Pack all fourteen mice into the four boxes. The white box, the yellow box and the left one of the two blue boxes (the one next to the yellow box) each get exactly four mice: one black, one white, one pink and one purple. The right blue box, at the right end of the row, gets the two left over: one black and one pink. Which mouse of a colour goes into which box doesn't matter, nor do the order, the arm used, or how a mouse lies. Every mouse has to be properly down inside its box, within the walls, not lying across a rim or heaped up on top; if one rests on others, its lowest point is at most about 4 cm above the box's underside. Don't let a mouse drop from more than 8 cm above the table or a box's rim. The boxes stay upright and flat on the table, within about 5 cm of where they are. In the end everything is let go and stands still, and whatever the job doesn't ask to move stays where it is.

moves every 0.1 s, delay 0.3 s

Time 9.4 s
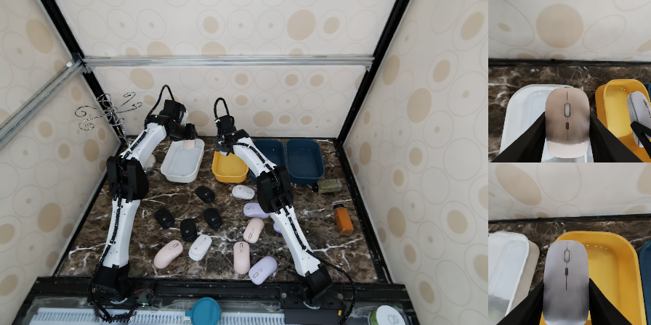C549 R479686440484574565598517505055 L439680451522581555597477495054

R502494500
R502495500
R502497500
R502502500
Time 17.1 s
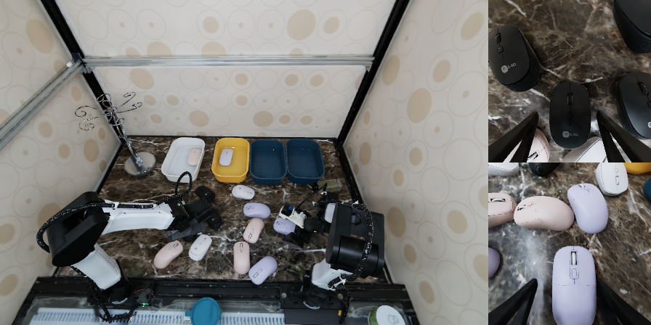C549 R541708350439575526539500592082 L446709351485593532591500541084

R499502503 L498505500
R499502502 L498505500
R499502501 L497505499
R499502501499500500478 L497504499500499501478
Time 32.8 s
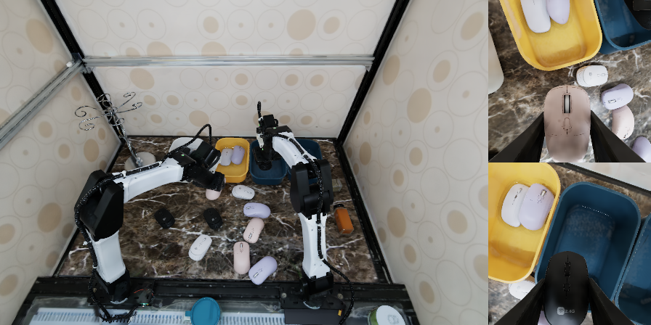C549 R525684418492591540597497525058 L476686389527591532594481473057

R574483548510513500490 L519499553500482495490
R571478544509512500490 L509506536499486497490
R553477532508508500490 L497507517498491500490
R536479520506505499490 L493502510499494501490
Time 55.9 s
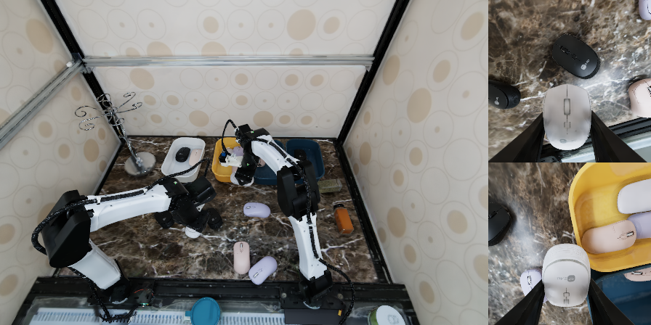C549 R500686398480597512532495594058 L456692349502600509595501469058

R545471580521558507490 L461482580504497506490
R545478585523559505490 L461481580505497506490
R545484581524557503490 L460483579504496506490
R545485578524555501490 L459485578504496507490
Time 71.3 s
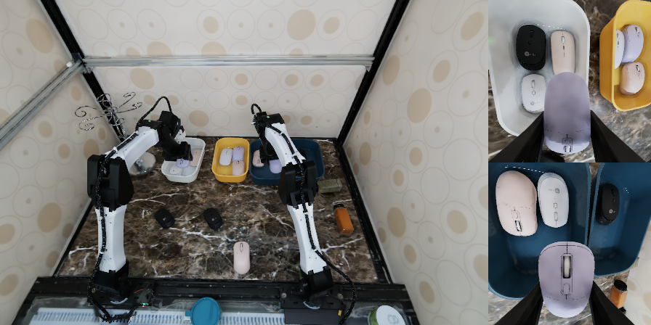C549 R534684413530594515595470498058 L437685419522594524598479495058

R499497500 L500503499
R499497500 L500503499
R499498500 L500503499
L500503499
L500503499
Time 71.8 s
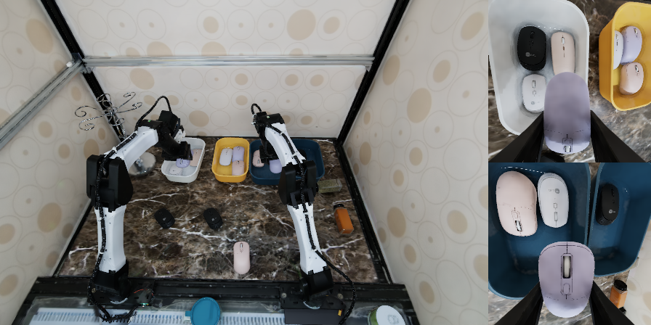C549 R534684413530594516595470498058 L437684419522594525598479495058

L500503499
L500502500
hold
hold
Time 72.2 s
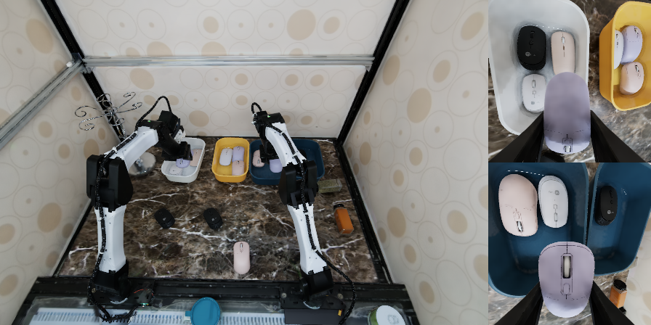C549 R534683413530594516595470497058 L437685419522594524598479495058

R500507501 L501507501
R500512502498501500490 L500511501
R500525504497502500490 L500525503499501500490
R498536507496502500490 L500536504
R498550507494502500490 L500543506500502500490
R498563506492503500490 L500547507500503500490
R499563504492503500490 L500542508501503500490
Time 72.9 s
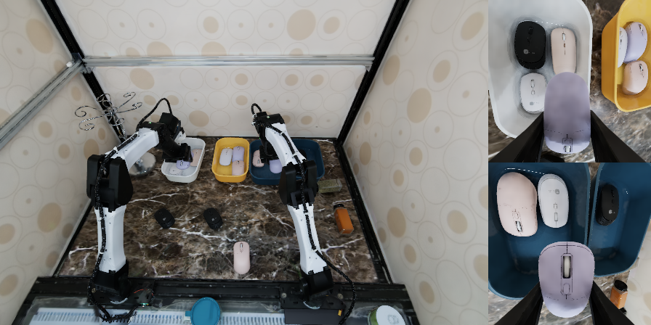C549 R534684414530594516595470497058 L437688419522595524598479495058

R500556502494503500490 L501535509502503500490
R500543502496502501490 L500524508503502499490
R500534502498502501490 L500518507502502499490
R500526502 L500512505
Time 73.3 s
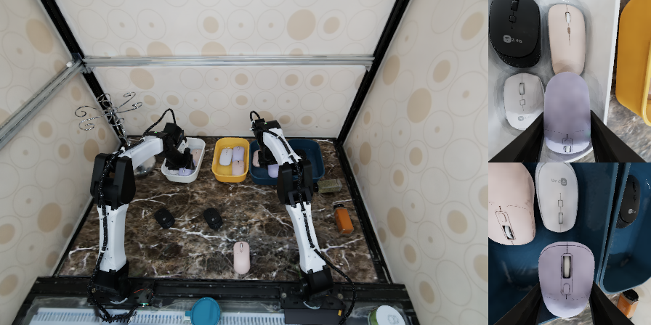C549 R533694415531594513595469498058 L437699418521595521598480495058

R500522500497502501490 L500510504
R500517500497502500514 L500509502500501499514
R501516500497502500508 L499509501500501500508
R501516499497502500505 L499509500499501500505
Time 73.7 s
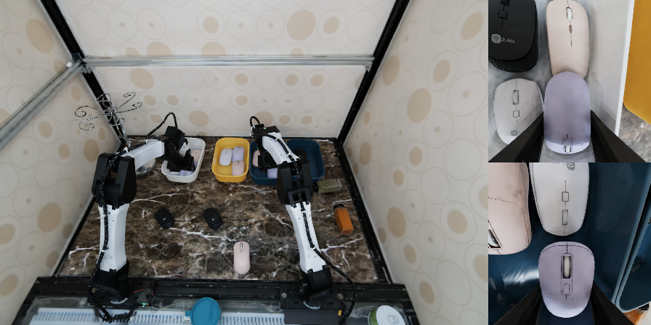C549 R533702416531594512595469498058 L437704420522595523598479494058

R501518498496502500500 L499510499
R501517497496502500500 L499509499
R501513497497501500500 L499507499
R501506497 L499504499
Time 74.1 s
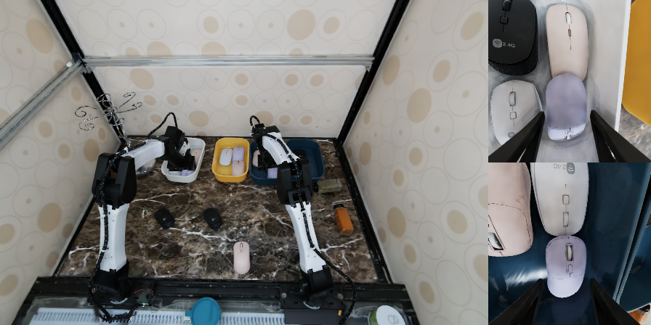C549 R533702416530594512595470497065 L437704421522594525598479493066

R500491497501500500500 L498494500
R500481497 L498486500501500500500
R499457493505498500500 L498463499502499500500
R498431491508497500500 L498441498504498500500
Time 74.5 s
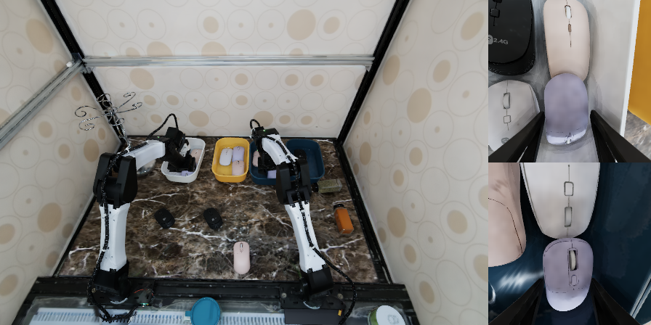C549 R533706416531595510595470497065 L437705420522595523597479492065

R492411476511496502500 L495421488507492501500
R488401463513496503500 L493405478511486502500
R477423439509495505518 L488419456512476504520
R468449426506495506518 L484445437510468506520
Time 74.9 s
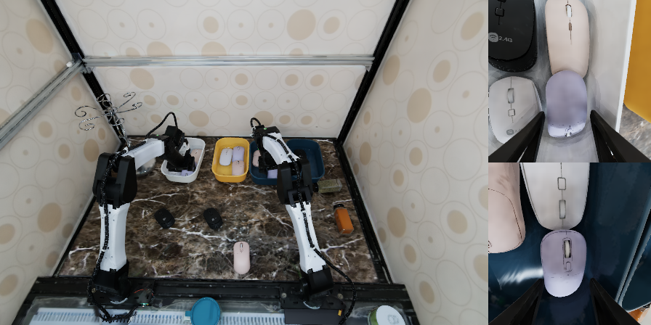C549 R534699414530595510595470496065 L437702419522595522598479493065

R463477419501496507511 L482484424506462508511
R462491421501498509500 L480505427506458509500
R462496424501499511500 L476516432508455510500
R462497423502500512500 L473518435510453511500
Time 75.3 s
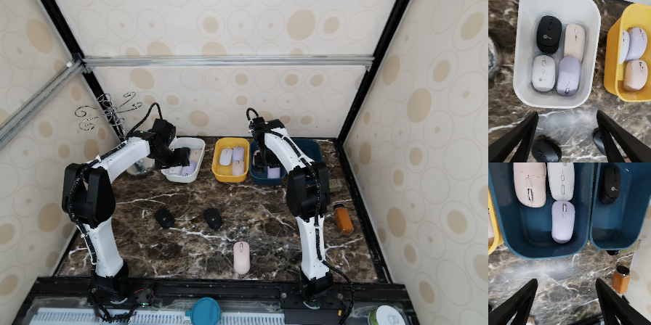C549 R528677394527595517596473499082 L432682404512594533598484510084

R461501423502500512500 L474513441511455510500
R461509422501501512500 L475509445512457510500
R462521421500501512500 L478502460511465508500
R463530422499502513500 L481498470509472507500
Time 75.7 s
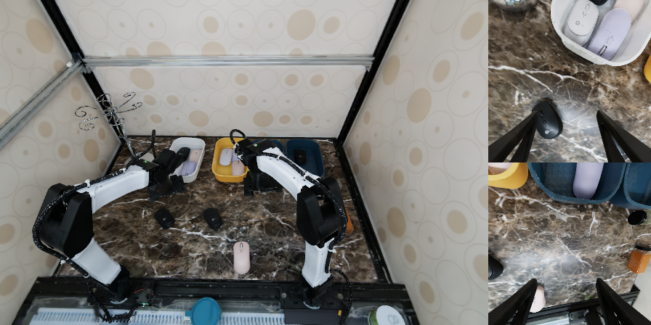C549 R517678367520597514598479504083 L427692379488594531590497544084

R464530426500502513500 L484493484508480504500
R464526432500503513500 L488490492507487503500
R469516451501504513500 L491489495506493503500
R476510467501505511500 L493489496505496503500
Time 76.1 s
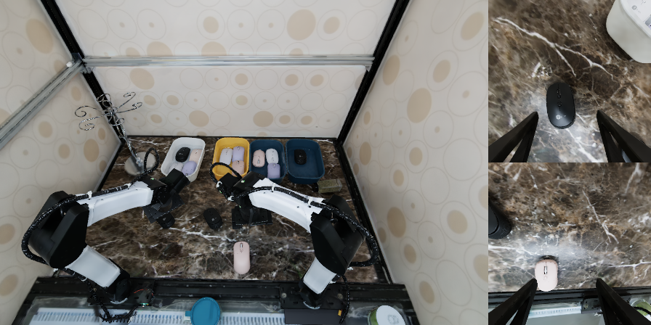C549 R506686340513599511599486509083 L422697367472591530573500568084

R485502485502505509500 L494490496504497503500
R491498494502504507500 L494490496503497503500
R495496498502502505500 L495492497502498503500
R497496498502500504500 L496495498
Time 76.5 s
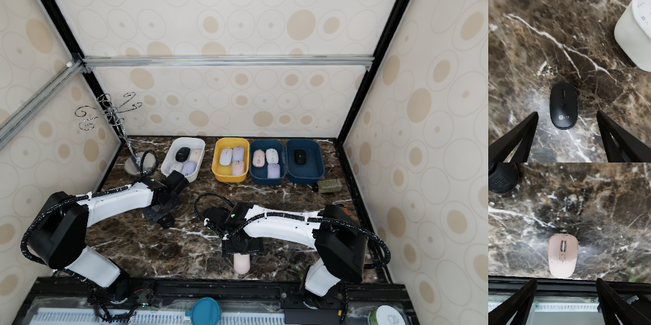C549 R498693323507599509599492509083 L421697366470590531568498573084

R498496498502499503500 L498497499
R499497498502498503500
R499497498501498502500
L502499501
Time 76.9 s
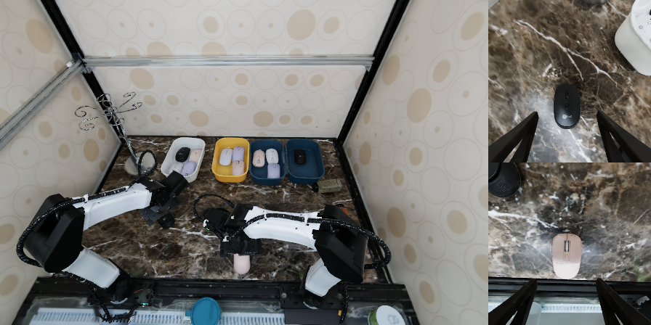C549 R497694323505599510600495505083 L419695365467589532567498575084

L502499501
L502499502
L502499502
L502499502
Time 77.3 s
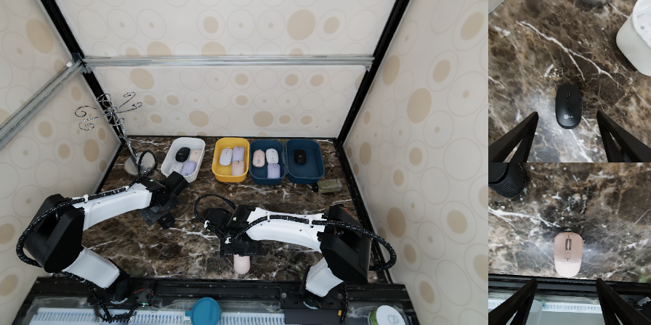C549 R497693322502599511600497506083 L419695365466589532566499575084

L501499502
L501499502
L501499502
R500506501500500500500 L501505501
R500512501500501500500 L500512501500501499500
R500526503500502500500 L500526500
R500537504500503500500 L498540498499502500500
R499540505500504500500 L497545496498503501500
R497536506500503501500 L498543498
R493524506501503502500 L501531502
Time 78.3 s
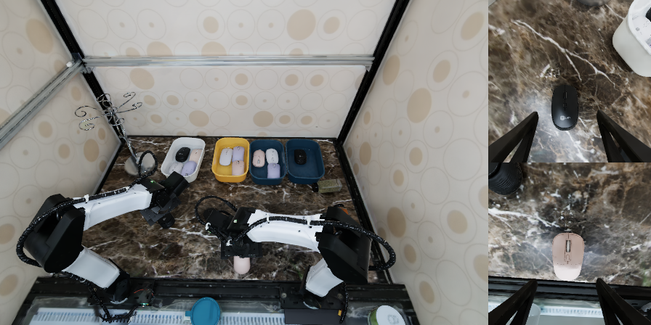C549 R497697322502599511600497506083 L420697366468588534567496575084

R493517506501503503500 L501523503
R495511505501503502481 L500516501500501499482
R499508504500503501481 L498513498499501500482
R501506503500503500490 L497511495497501501489
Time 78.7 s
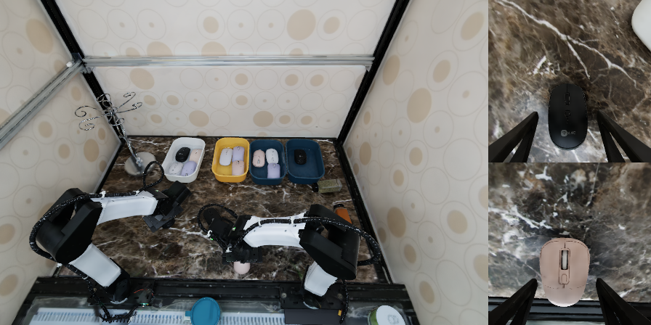C549 R497707322503599510600496506083 L419707365467588533568497574084

R502505502 L497511494497501501500
R502505502499503499500 L496511493496501502500
R503504502499503498500 L496511494496501502500
R503503502499502498479 L496509494496501501479
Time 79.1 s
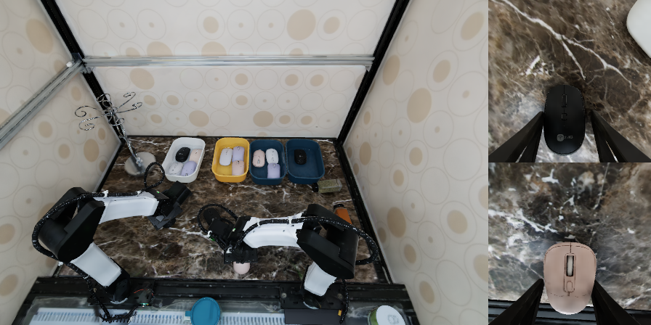C549 R496708322501599511600499506065 L420708367469588536568494573067

R502501501500502499478 L498505496498501501479
R501499500500501500487 L499502497499501500487
R500499500500501500487 L499502497499500500488
R501499500500501500487 L499502497499500500488
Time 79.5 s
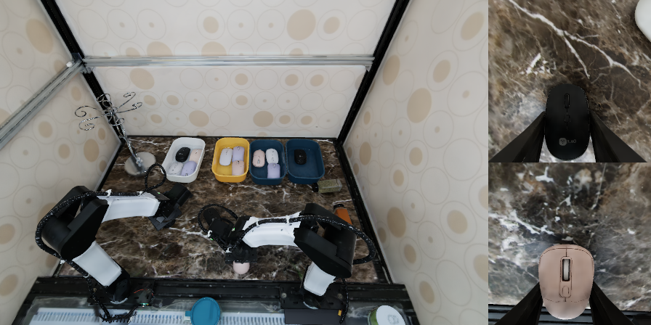C549 R497709323502599511600498504057 L419710366468588534568497573059

R500499500 L499502497
R500499500 L499502497
L499502497
R500500500 L499502497
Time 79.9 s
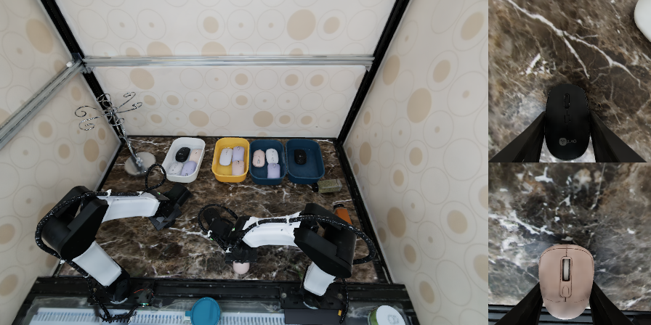C549 R497709323502599511600498504057 L420710366468588534569497573058

R500499500 L499502497
L499502497
L499502497
L499502497
L499502497
L499502497
R501491500 L499492498
R501483501 L500482498
R507462510 L509459507498504501490
R512443520 L519436518499507501490
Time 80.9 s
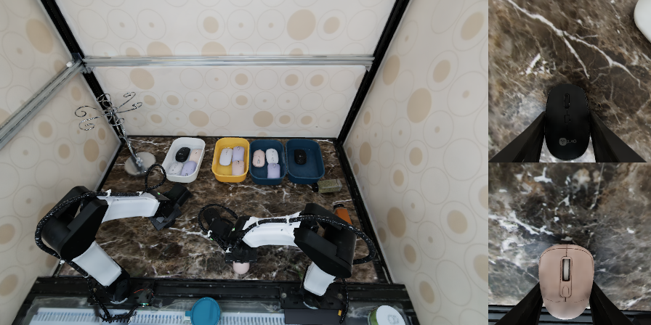C549 R497709323502599511600498503057 L420710366468588534569497573058

R526443537502499501490 L539432541501515502490
R539454547502497499490 L550443550500520504490
R552475554500496496490 L558464552497525508490
R554487558500494495490 L560479553495528511490
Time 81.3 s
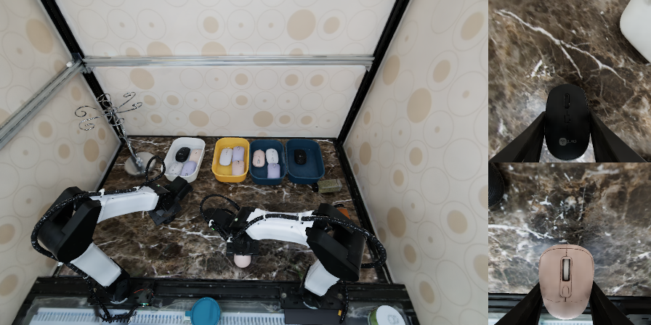C549 R498698328501599512600499499057 L423700369468589534571499570058

R549489562501491497490 L561481556497529512490
R545489566501490499490 L563477560499530511490
R542489568501489500490 L565476562501530510490
R542488569502489500490 L565477562501530510490
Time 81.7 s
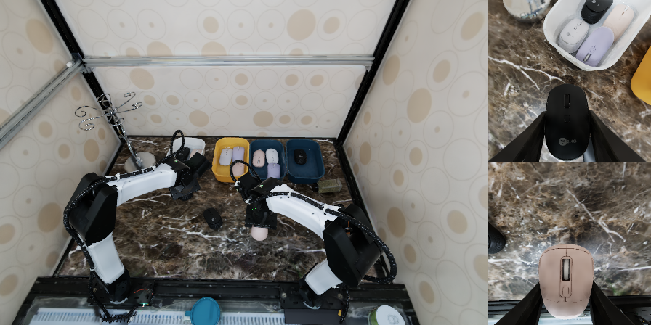C549 R516689347504599513600497491057 L442690387473588540586503552058

R542488568502489500490 L560482557501529510490
R542488568502490500490 L557487552501528510490
R543490568502491500490 L542495535500522509490
R543492568502492500490 L531501522500517507490
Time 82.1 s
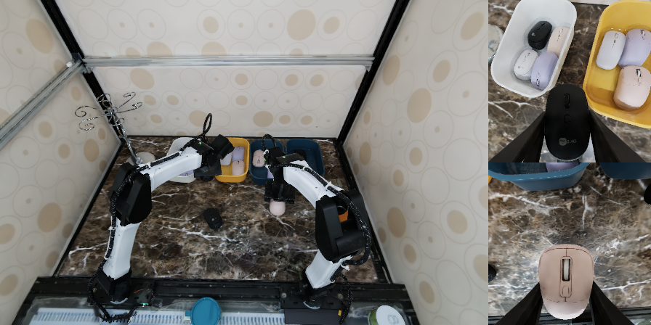C549 R533686369505599513599496490057 L464686407479586547596510525058

R543495567501493501490 L516501505498511505490
R543496567501494501490 L509497500499507503490
R539497561501494501490 L507492499501504500490
R536498555500494501490 L508489501502502499490
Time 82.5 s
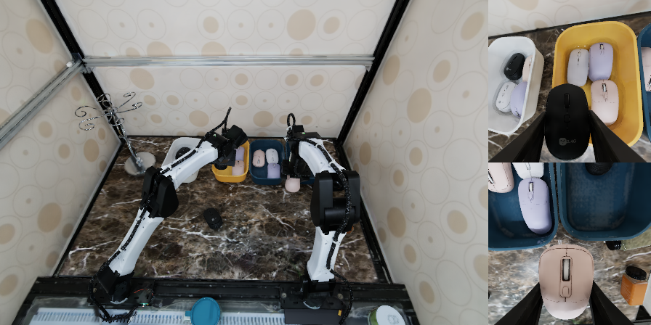C549 R550683392506599516599496491057 L476687420482584552598517505058

R524503537499494501490 L508489501503501498490
R514509523498494501490 L508489501503501497490
R503511505496495502490 L507492501502501498490
R498507500497495502490 L506493501502501498490
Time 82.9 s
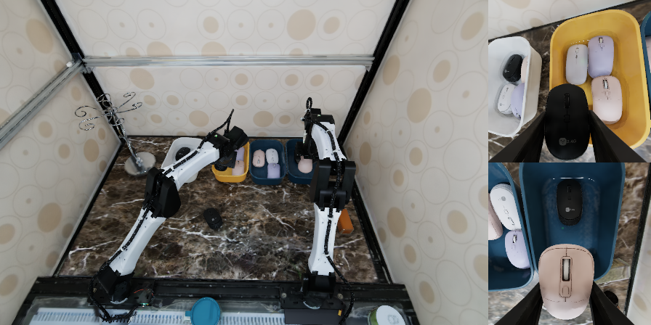C549 R566682415506598520599495490057 L476688419482584550598521501058

R495503501499496502490 L504492502
R495501503500496501490 L502496502
R495501505501496501490 L501496502
R496501506501497501490 L501496502
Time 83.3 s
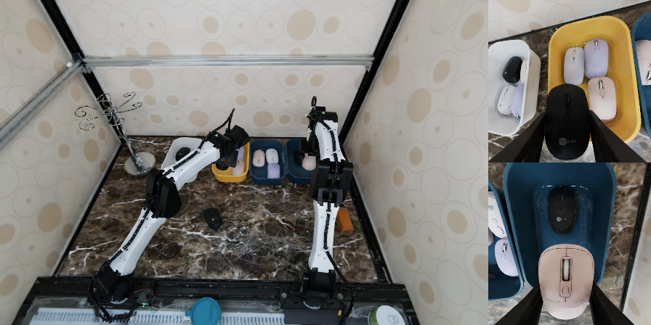C549 R570684417506598517600495492057 L478687419483584551598520500058

R496503504 L501497501
R497503503 L500499501
R498502501
hold
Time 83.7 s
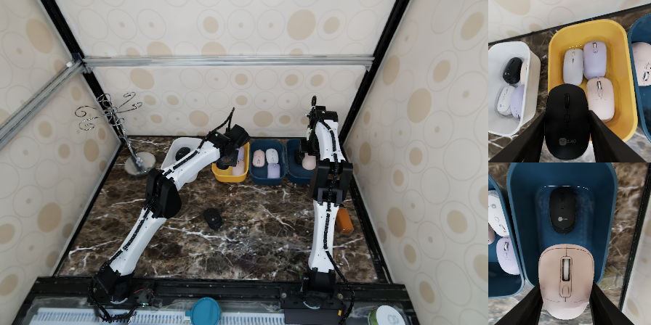C549 R570683417505598517600496493057 L478686419484584552598519500058

hold
hold
hold
R500506500 L500506502
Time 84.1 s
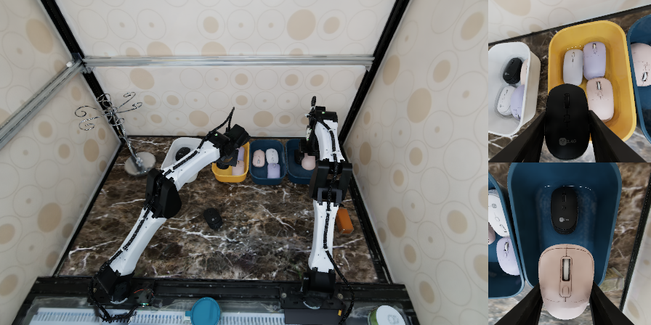C549 R569684418504599517600496494057 L479685420484584552598519500058

R499512500499500500490 L500512505501499500490
R499526500497499500490 L501523508
R499534501497499500490 L500535510501498501490
R499542503497499500490 L499543510
R500547503496499500490 L499547510499498502490
R500543505 L498545508498497502490
R500536505 L496540507497497502490
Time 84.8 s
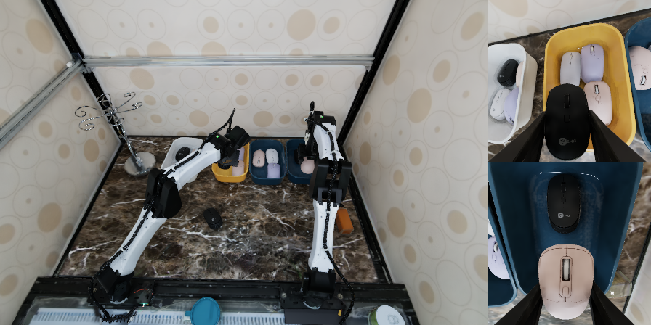C549 R569691417504599513600497495057 L480689421486583554599517500058

R500524504 L494530505497497502490
R500515504 L494520504498497500490
R500508504 L495515502498497500490
R499505502 L495514500498498500490
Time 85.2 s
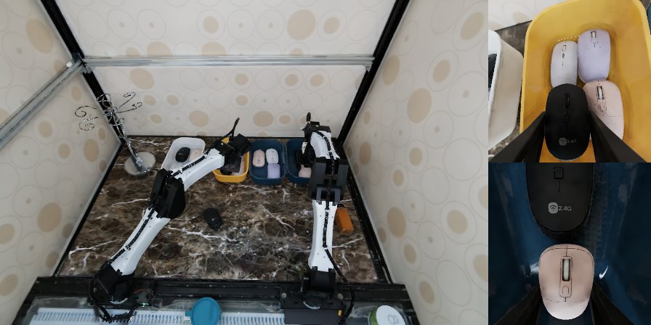C549 R569705417503600509600497496058 L481700423484584553598519500058

R499503501501500500514 L495514500498498501514
R499503500500500500508 L495514499498498501509
R499503499500500500505 L495514499497498501506
R499502498 L496515498497498500500
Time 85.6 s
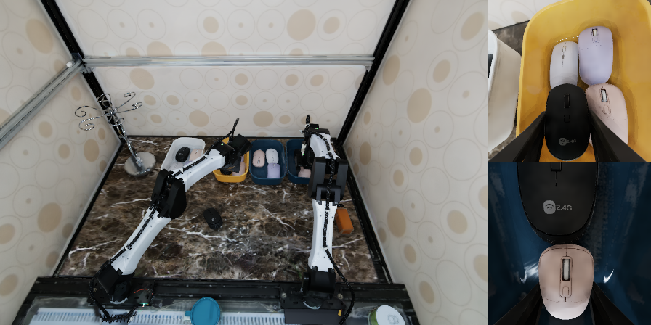C549 R569707418504599510600497496058 L481701424484583553598518501059

R499503498 L496514498497498501500
L497513497497499501500
L498511496
R499487499 L500494495499500501500
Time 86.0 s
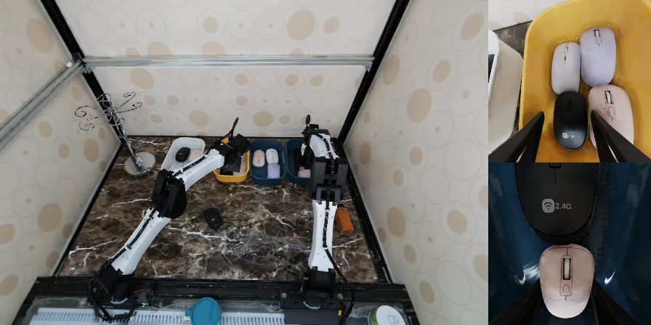C549 R569708418504599510600497496065 L480701425484583553598518502067

R499476498501500500500 L500475495501501500500
R498448496503500500500 L500452494504501500500
R496422494505500500500 L501428494508502500500
R482405485507497500520 L502408495512503499500
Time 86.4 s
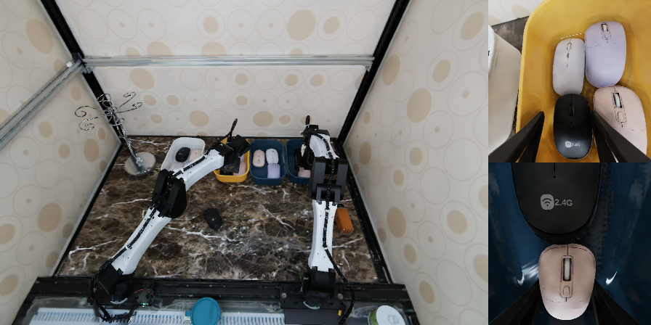C549 R569708417503599510600497496065 L479704425482584551598519503067

R468399475508495500520 L501393495516503498500
R446425459504491500511 L487404491515502498526
R431455452501488500500 L473423486513501498526
R425486447497487500500 L451449476508500498514
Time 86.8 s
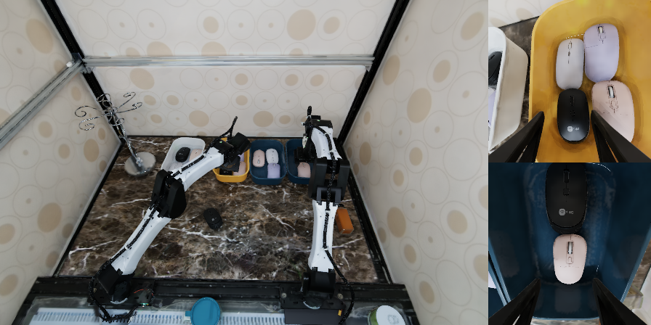C549 R567691417504599514600497497079 L479696423482584551598519502067

R426500454498488500500 L441463474506500496500
R429500461501490500500 L431467475506499493500
R430495464503491500500 L430464477506499490500
R429490465505491501500 L432463474506500489500
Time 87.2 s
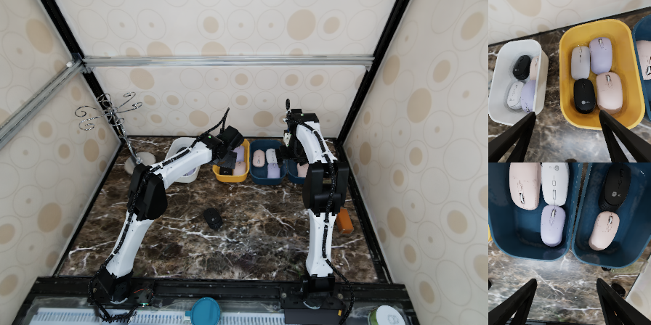C549 R543678401501599512599497515084 L470682413483583553598519501092

R428489464505491501500 L435465472505502489500
R429495463504491501500 L435470469504503490500
R430502463503492500500 L434474467503504491500
R431513462502492500500 L434477465502504492500
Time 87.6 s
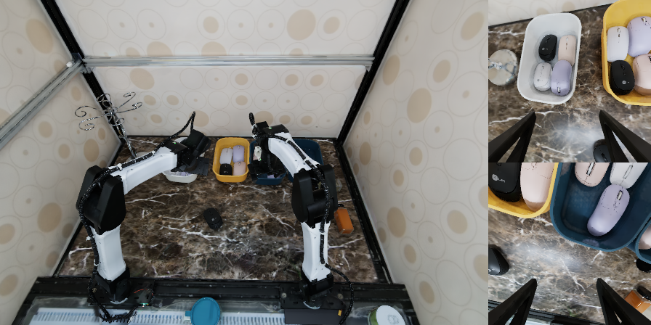C549 R517681388499600510595498532084 L444680402485586549599514506092

R431521463502492500500 L434479464502505493500
R434528466501493499500 L439481465501506494500
R437533469501493498500 L444484465500508495500
R453527480501496498500 L462487472500509496500
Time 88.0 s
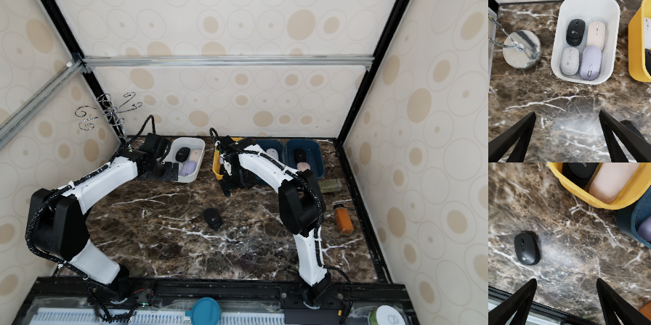C549 R491682373496599510588499547084 L419676391491588546599505510092

R466515491 L477490478500509498500
R482501504504502501500 L494491487501509499500
R492495510504504502500 L502491492502508500500
R498496511504504501500 L503490495503506501500
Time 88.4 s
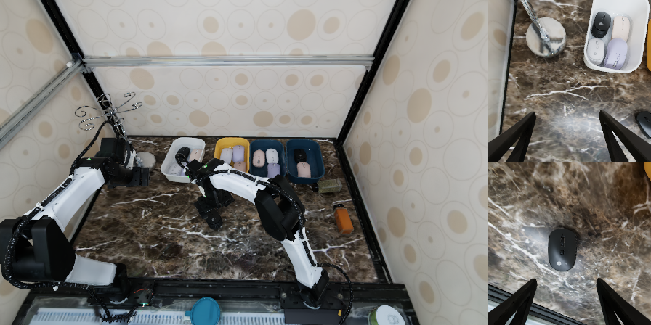C549 R471693360497600507581498558084 L398673382495590544599499512092

R500498509503503500500 L500490496504504501500
R501498509503503500500 L499489496504503501500
R502498509502503499500 L499489496504503501500
R501498507502502499500 L499490498504502501500
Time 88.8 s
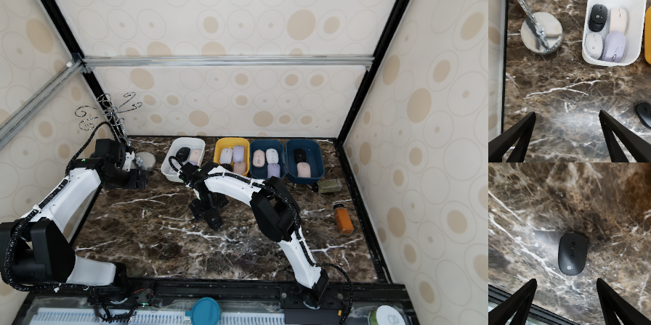C549 R468694360496600508581499558084 L399674380499591542600498507092

R501498506 L500494499503501501500
R503500503
R503502501
R502502499
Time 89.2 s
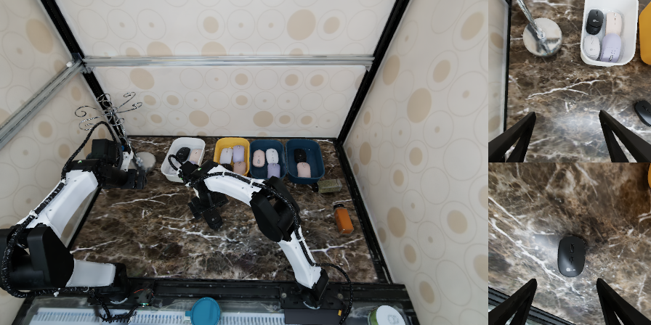C549 R467693361495599510582498557084 L398671379500589545600498505092

R501501498 L500499502
L500499502
L500499502
L500499502
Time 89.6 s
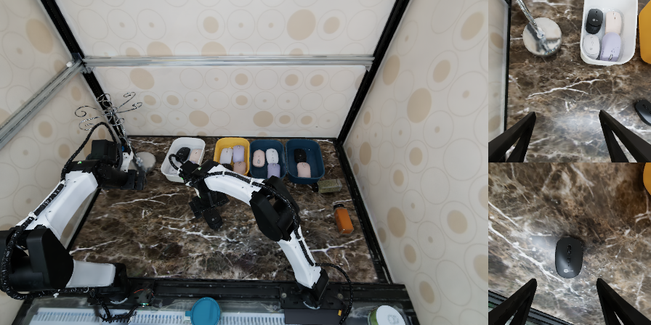C549 R468693362496599511582497556084 L398672379500589545600498504092

hold
hold
hold
hold
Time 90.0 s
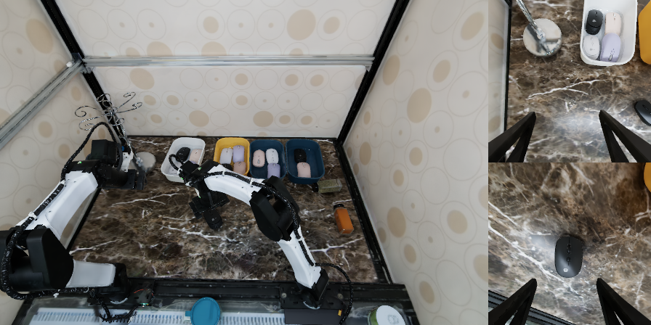C549 R468693362497599510582497556084 L398671379500589546600498504092

hold
R500505501500501501500
R500511501
R500525502500502501500
R500539502
R500542502500503500500
R499540504
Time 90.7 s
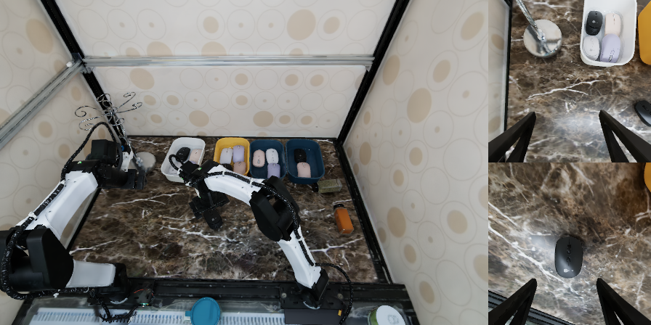C549 R468693362497599510583497556084 L398671379500589546600498504092

R498529505
R497519505
R498512504501501502482
R500508503501501501482
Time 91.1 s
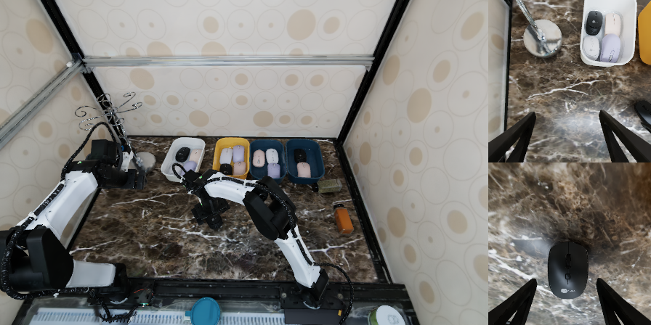C549 R469704361498600509583496555084 L398671379500589546600498504092

R502508501500501500490
R504508500
R504508499
R505508499
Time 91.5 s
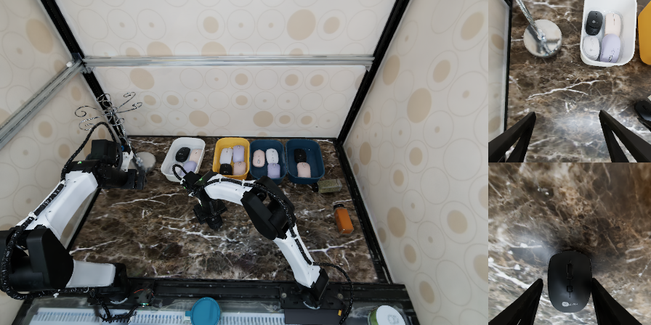C549 R467707363496599511584497555067 L398671379500589546600498504092

R504506500499500499478
R502503500500500500478
R500501500500500500488
R501501500500500500488
